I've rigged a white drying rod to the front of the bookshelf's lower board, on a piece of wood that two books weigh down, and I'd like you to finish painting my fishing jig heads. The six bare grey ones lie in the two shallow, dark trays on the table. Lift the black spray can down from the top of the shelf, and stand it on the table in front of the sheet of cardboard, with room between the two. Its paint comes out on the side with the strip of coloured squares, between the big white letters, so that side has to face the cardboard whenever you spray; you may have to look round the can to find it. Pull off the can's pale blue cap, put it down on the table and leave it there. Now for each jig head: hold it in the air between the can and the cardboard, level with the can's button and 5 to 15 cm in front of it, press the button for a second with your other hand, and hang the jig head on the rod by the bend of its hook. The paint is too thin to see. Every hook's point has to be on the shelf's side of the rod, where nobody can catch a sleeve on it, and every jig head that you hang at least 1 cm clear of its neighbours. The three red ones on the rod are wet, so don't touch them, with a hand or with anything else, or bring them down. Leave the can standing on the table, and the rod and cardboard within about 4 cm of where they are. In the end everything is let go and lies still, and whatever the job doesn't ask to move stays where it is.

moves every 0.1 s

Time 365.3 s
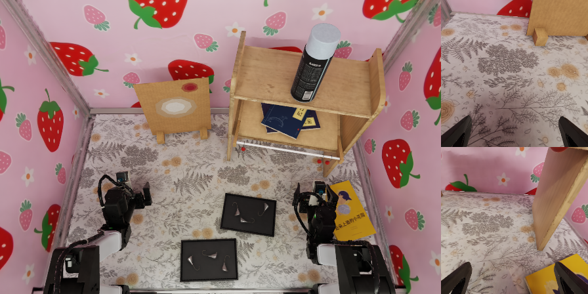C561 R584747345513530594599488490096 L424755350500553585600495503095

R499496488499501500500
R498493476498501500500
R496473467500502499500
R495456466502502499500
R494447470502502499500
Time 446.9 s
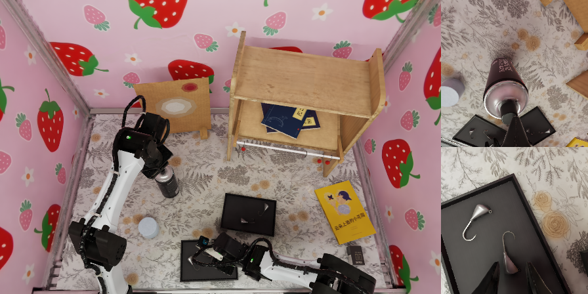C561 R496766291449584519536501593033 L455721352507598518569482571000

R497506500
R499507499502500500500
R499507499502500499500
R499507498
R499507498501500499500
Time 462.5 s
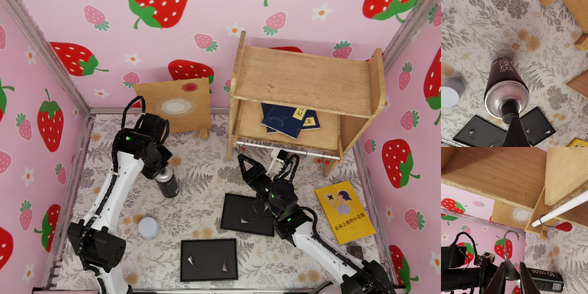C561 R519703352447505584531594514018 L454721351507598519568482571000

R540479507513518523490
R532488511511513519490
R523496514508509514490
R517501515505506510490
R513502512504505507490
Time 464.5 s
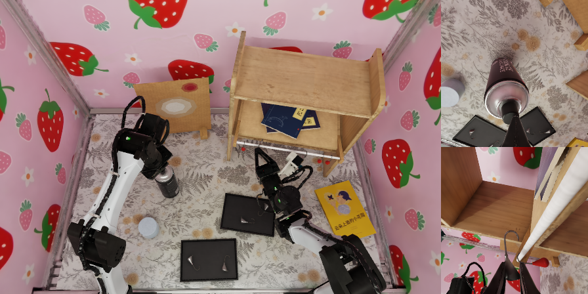C561 R532707360464487592513597518018 L454721351507598519568482571000

hold
hold
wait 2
R500501501501500500490
R500502501
R501504502
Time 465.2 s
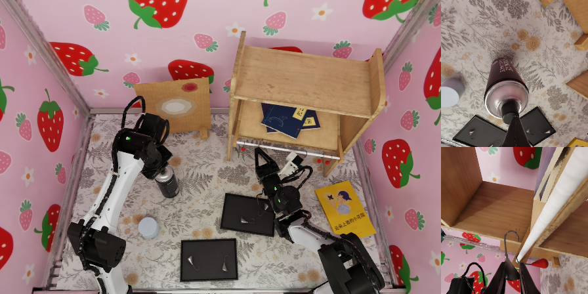C561 R532708361464487592513597519018 L454721351507598519568482571000

R502505503
R502507503
R501509503
R499506502
R499501500
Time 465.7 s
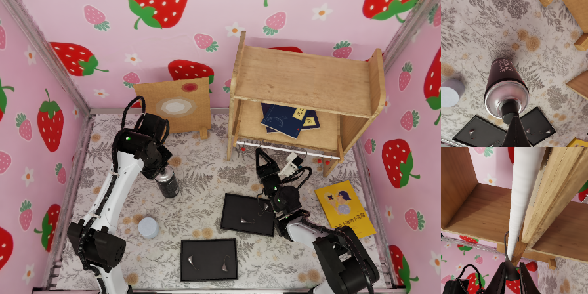C561 R533712362465487593513597519018 L454721351507598519568482571000

R498498499
R499499499
hold
R498500497
R497501495500500500490
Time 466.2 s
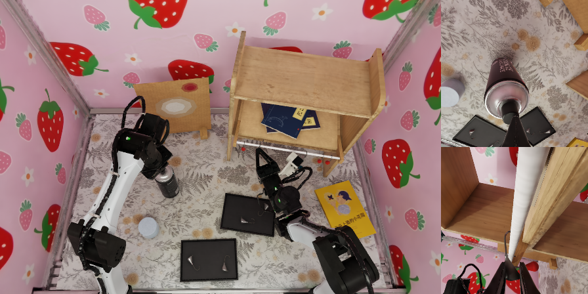C561 R533712362464487592513597519018 L454721351507598519568482571000

R495502493
R494501493
R493502492500500500490
R493501492
R495501494
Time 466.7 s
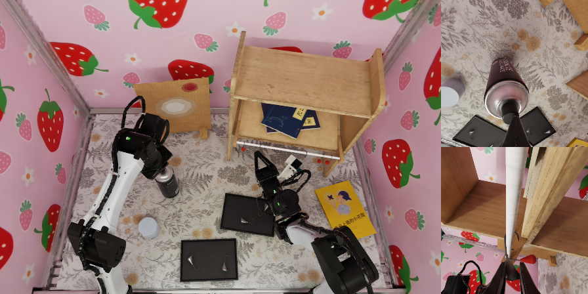C561 R532713360464486592513597519018 L454721351507598519568482571000

R497500497
R498499498
R498499498
R498499498
R498499498
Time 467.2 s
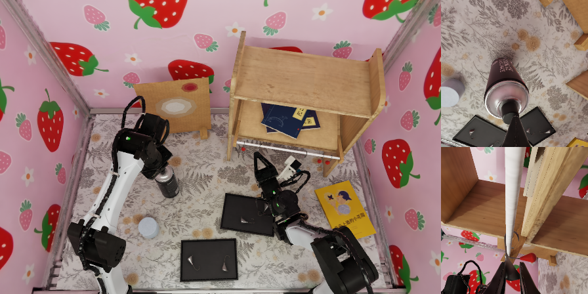C561 R531713360464486592513597519018 L454721351507598519568482571000

hold
hold
hold
hold
R496499501
R491499501
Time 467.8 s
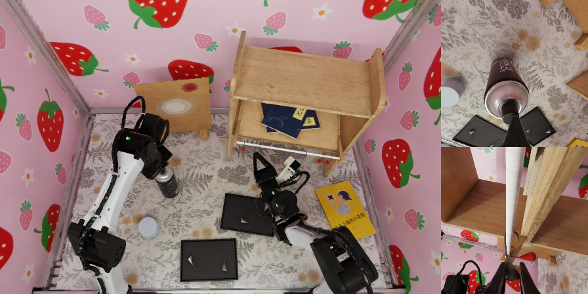C561 R531713359465487593513597519018 L454721351507598519568482571000

R492499502
R494499502
R497498504
R497498504
R497498504500499500528
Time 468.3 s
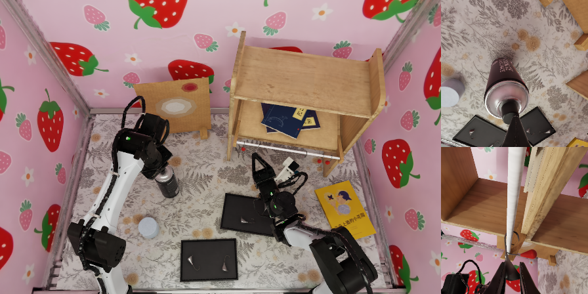C561 R530713359465487593514597519020 L454721351507598519568482571000

R497498504500499500528
R498498498500499501522
R500499491
R502502482501500501500
R504504474500501500500
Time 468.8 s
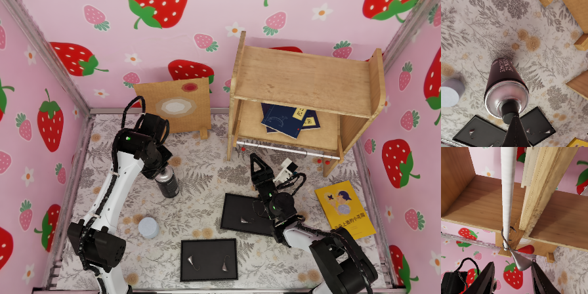C561 R528715357463489592514597517044 L454721351507598519568482571000

R505504469500502499500
R506502468500502498500
R500507467496501492500
R494514466491500487500
R494514476491500488500
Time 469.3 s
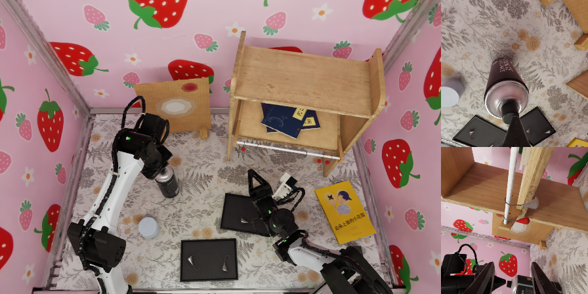C561 R526716343460495592520597514044 L454721351507598519568482571000

R495524478488500484500
R496536479484501479500
R494540472482499476500
R495539469482499475500
R499539469482499474488
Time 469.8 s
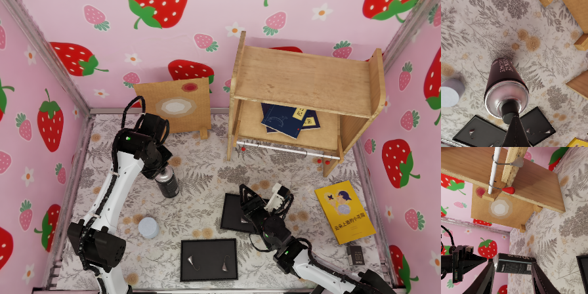C561 R520724333457518589541591501042 L454721351507598519568482571000

R500539469481499473488
R502538468482499473493
R504537466482500474500
R505538464482500474500
R506536463482501475500
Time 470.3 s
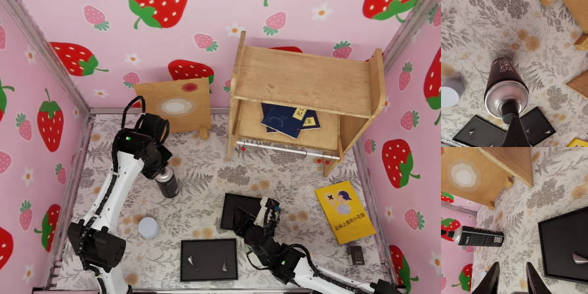C561 R516735318461549578567573488033 L454721351507598519568482571000

R505531463483501476500
R504530463484502477500
R503532464484502475500
R503532464485501474500
R504528465486501474500
